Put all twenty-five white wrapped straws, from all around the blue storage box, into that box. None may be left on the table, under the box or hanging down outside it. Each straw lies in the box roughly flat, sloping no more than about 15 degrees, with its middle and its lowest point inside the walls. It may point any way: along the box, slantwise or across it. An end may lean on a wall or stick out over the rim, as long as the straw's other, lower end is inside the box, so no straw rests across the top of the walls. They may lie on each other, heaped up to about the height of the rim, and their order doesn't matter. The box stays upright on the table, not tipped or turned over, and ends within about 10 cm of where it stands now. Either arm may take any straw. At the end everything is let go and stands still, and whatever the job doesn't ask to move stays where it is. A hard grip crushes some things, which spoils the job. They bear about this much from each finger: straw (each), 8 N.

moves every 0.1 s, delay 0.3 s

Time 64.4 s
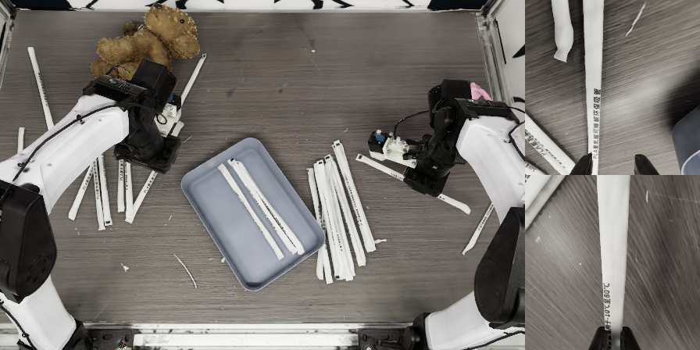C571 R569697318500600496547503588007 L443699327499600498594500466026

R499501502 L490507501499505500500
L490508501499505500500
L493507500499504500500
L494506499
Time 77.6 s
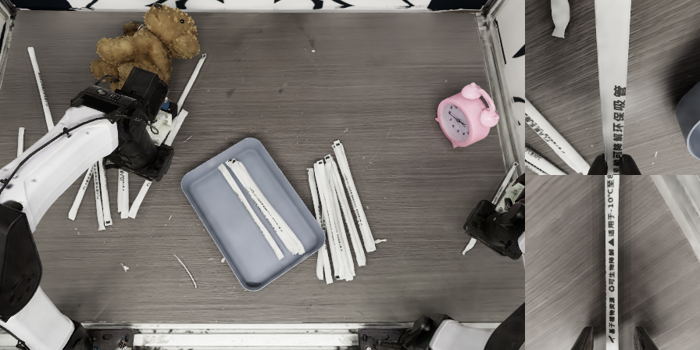C571 R604710297514597519582500443027 L441697322499600499593500462007

R500499500
R500498500
R499497499
R499496499
R499495499
R499496499
R499497499 L504493498500497500500
R499498499 L507486497500493500500
R499498499500500500481 L517476492500488500500
R499498499500500500481 L526467489500483500500
R499497499500500500492 L532463486501480499500
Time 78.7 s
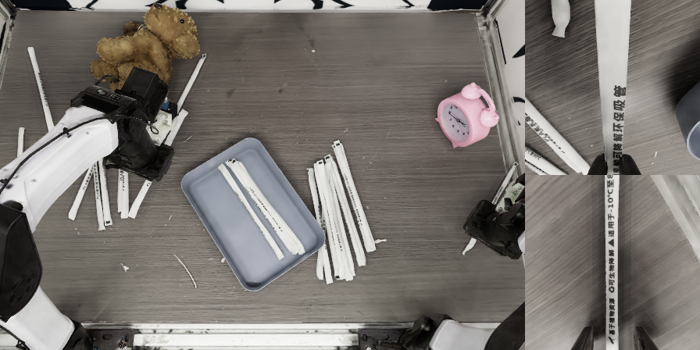C571 R604710297514597519582500443027 L442697322499600498593500464007

R499497499 L533462482501477499500
R499498499 L528465481501478500500
R499498499 L529466480501477499500
R499498499 L531466480502476499500
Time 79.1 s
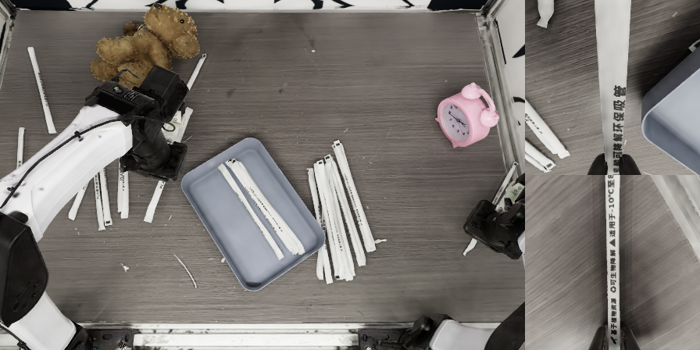C571 R604710297514597519582500443007 L451691318498600498597501478007

R500498499 L530468481502477499500
R499494500 L533473480502477499500
R500490502 L534479479501476499500
R500488503 L531484479500477499500
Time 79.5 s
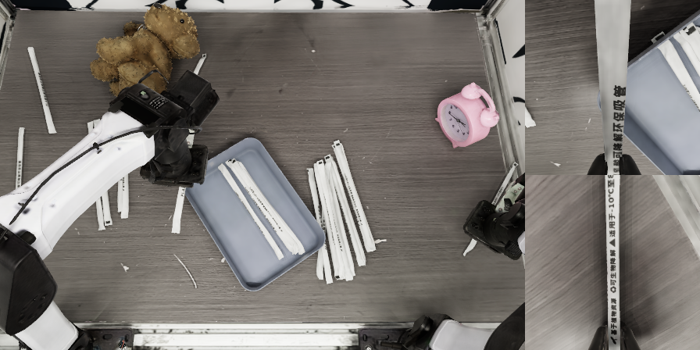C571 R604710297513597519582500443007 L460685313498600498600502494007

R499483506 L532496479499476500500
R498477510 L532507480499475500500
R499476512 L530512482498477500500
R495473514 L527520486500477500500
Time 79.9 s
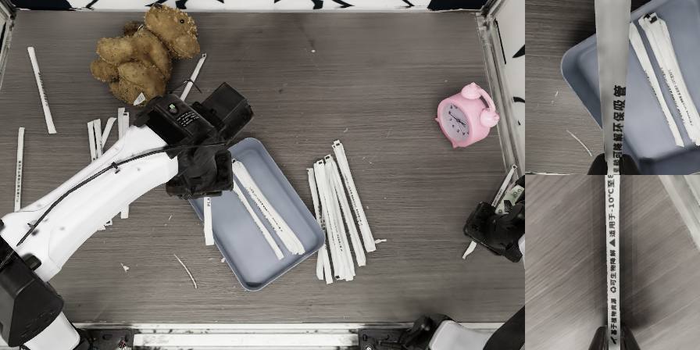C571 R603709295513598518582500443007 L472680307500600500599500512007

R492472513 L524528490500476499500
R492472512 L520531492501478499500
R496479509 L516537494501479499500
R499488505 L515539497501480498500
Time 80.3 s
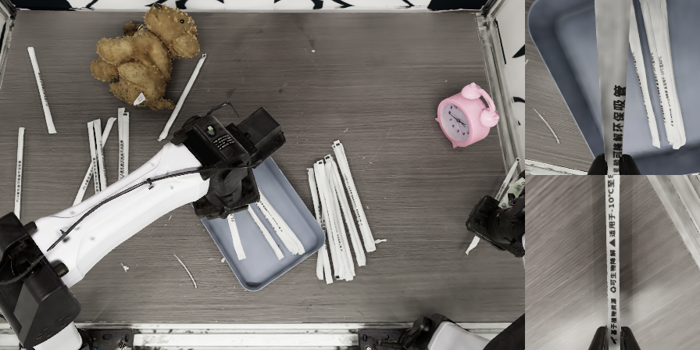C571 R601702297513597518583499444007 L480684301498600498595502532007

R500494503 L513532499501483498500
R501495505 L511532501501488498500
R502494507 L510531501502493498500
R502494508 L508526500501496498500
